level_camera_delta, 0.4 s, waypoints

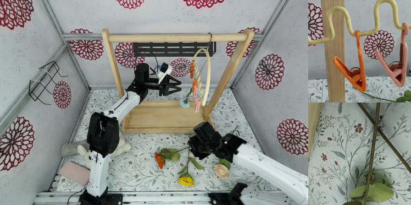R 182 680 281, -30 89 35, 39 45 -80, 30. L 116 467 495, 99 0 -12, -12 -2 -99, 42. Camera 798, 0 77 64, 100 0 0

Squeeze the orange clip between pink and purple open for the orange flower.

R502506494496501498499 L500500500500500500501
